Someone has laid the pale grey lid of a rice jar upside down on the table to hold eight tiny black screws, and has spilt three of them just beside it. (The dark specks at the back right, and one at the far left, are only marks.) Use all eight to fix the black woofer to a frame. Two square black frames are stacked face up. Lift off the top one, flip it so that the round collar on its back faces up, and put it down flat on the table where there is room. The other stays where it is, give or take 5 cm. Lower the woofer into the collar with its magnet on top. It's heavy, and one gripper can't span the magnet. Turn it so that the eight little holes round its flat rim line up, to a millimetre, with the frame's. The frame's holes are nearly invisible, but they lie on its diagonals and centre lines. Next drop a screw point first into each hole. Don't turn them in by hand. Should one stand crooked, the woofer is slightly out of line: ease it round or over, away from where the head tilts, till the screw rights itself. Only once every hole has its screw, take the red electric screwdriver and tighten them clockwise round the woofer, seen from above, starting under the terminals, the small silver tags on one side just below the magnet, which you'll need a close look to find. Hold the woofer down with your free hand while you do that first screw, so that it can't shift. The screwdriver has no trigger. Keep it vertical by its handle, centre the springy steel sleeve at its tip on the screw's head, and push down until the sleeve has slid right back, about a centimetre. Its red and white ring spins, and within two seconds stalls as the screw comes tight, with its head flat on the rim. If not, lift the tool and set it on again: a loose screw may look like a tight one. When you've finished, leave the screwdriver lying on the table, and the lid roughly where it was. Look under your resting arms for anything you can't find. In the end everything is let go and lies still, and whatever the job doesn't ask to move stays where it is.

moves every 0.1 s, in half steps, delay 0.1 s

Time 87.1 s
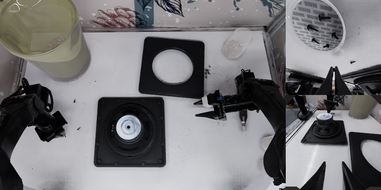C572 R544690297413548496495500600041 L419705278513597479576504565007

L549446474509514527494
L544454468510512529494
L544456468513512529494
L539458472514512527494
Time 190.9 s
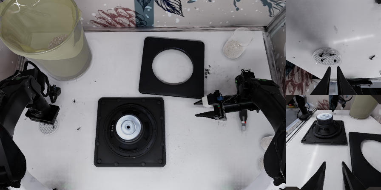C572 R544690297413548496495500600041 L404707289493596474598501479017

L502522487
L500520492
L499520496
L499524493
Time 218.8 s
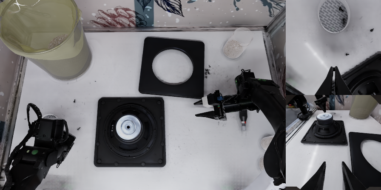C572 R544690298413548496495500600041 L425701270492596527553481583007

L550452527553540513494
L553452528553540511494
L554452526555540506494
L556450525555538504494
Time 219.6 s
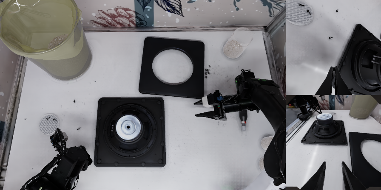C572 R544690298413548496495500600041 L442700264504582558587469538007

L577444516551540496494
L580444513548538496494
L587442509547538498494
L590440506544538498494
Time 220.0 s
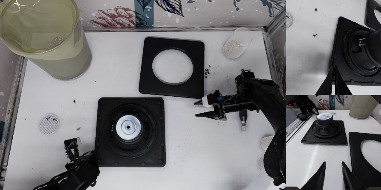C572 R544690298413548496495500600041 L452700261515574565595472510007

L592446502541536500494
L592450499540534502494
L596452495539532504494
L601450494539530504494
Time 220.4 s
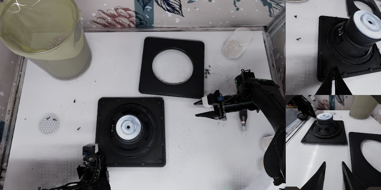C572 R544690298413548496495500600041 L462701256521570568598486485007

L603444497538526500494
L603436500534520490494
L598434502532514484494
L586436502528510480494
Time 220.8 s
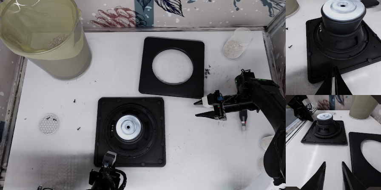C572 R544690298413548496495500600041 L470703253520567571595503470007

L572448504521508478494
L558458507518504475494
L551464508515504475494
L548468505514504476494
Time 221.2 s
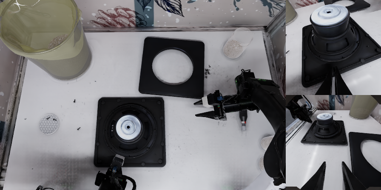C572 R544690298413548496495500600041 L475702253522563574594507466007

L542472505512504478494
L541476503511504479494
L541476503511504479494
L538472503511504479494
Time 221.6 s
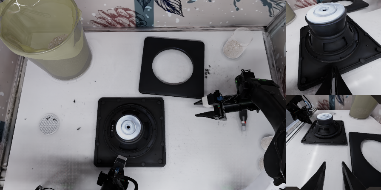C572 R544690298413548496495500600041 L476705253523562575593508465007

L538466503511502476494
L537460504511502476494
L537460504509500478494
L534462504508500479494
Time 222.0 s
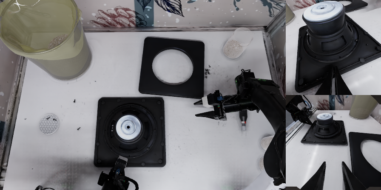C572 R544690298413548496495500600041 L477705253524561575593508464007

L534462504508500479494
L532464503505500479494
L528468504505500482494
L524474502503500486494
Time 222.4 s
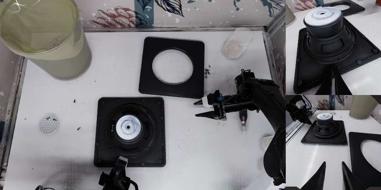C572 R544690298413548496495500600041 L479703253527558577593504464007

L515484502502502490494
L507494499
hold
L497506500
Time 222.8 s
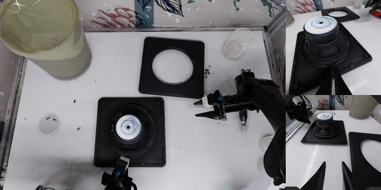C572 R544690298413548496495500600041 L482700253530555578593500464007

L494508500
L494508500
L494508500
L493508498
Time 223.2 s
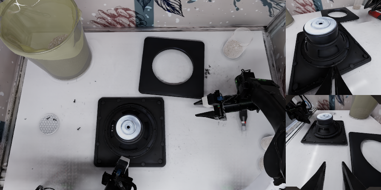C572 R544690298413548496495500600041 L482700253531555578593500463007

L496508498
L497506497
L499504499
hold
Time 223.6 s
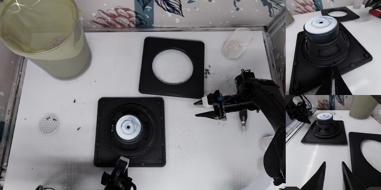C572 R544690298413548496495500600041 L481700253530555578593500463007

hold
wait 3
L506500503
L510500507
L511500512
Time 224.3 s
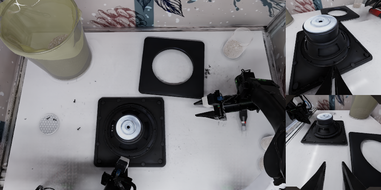C572 R544690298413548496495500600041 L481701253531556577593500463007

L511500515
L514496515
L514498515
L514498515
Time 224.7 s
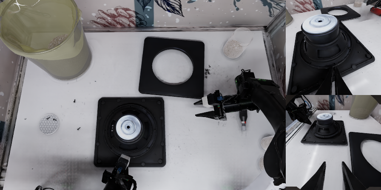C572 R544690298413548496495500600041 L482702255530556577593501463007

L514498515
L514496515
L515496516
L511502515
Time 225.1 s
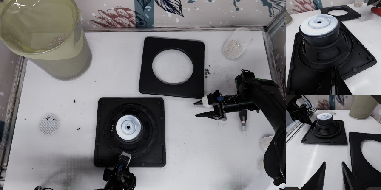C572 R544690298413548496495500600041 L482702257530556577593501463007

L507506510
L505508506
L503506503
L504502504
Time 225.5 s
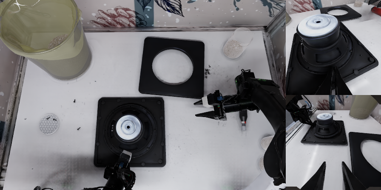C572 R544690298413548496495500600041 L483703258530556577593501463007

L504500504
L501500504
L501500504
hold
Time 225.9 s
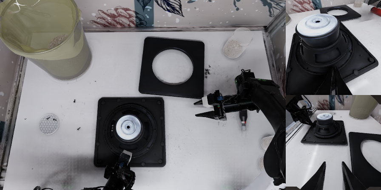C572 R544690298413548496495500600041 L483703258531556577593500463007

hold
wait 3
L500502500500500503494
L501504499
L501508499498498504494
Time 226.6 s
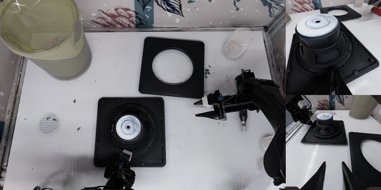C572 R544690298413548496495500600041 L483704258530556577593501463007

L503508500498498504494
L506506500498498504494
L504508499
L501506499
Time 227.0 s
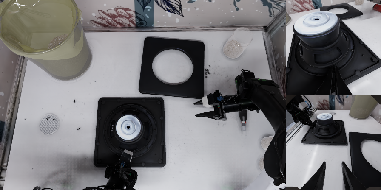C572 R544690298413548496495500600041 L483705258529557577593503463007

L501504499
hold
hold
L500502497500500503514
L499502499500500503508
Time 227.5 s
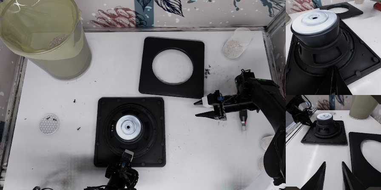C572 R544690298413548496495500600041 L483705258528557577593504463009

L499500499499500501505
hold
L504496499
L506494500
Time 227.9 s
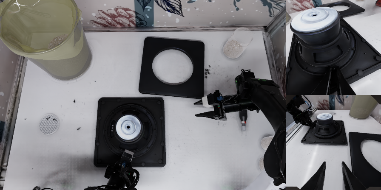C572 R544690298413548496495500600041 L482706258527558577593505463015

L506496500
L504496502
L503496500
L503496500
L503496500
L503496500
L503496500
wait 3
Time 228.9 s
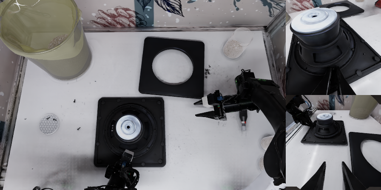C572 R544690298413548496495500600041 L483706258528558577593505463015

hold
L496490498
L489480497
L479470501498494491500
L470470506492488486500
L456476511487482480500
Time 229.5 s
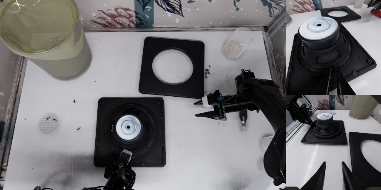C572 R544690298413548496495500600041 L483699258532555577593496465015

L443486515481478477500
L431494517480476475500
L426504514477474475500
L427512513477474478500
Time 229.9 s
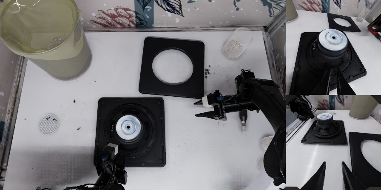C572 R544690298413548496495500600041 L477692262533553578594476477015

L429518511477474478500
L429526511474470481500
L426532511471468483500
L427538513468466486500
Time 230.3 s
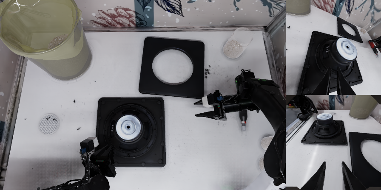C572 R544690298413548496495500600041 L466688267528554579590456498015

L427542513467466487500
L433540510465466489500
L439534510467466487500
L444528511467464487500
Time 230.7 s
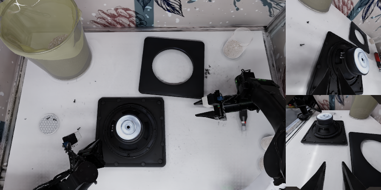C572 R544690298413548496495500600041 L454692271516563576583449524015

L447522513468464486500
L449522512467464487500
L450524511467464487500
L453524508465464486500
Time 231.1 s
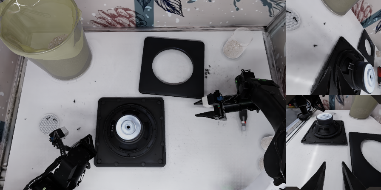C572 R544690298413548496495500600041 L444693275505571570570447548015

L454522507467464485500
L454522507467464485500
L456522505467464482500
L456522505467462482500
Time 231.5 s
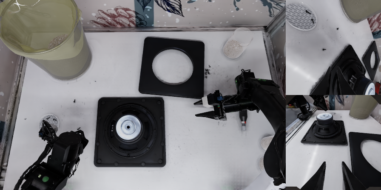C572 R544690298413548496495500600041 L437694279498579561555450567015

L457522504468462480500
L459520503468462480500
L459518503470462479500
L459520503468462478500
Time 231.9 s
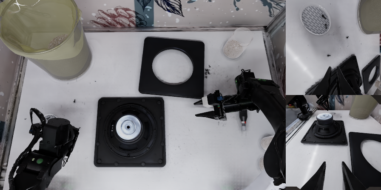C572 R544690298413548496495500600041 L428696282493588548531456584015

L459522500470462476500
L459522500468462475500
L462522500470462473500
L462522500471460472500
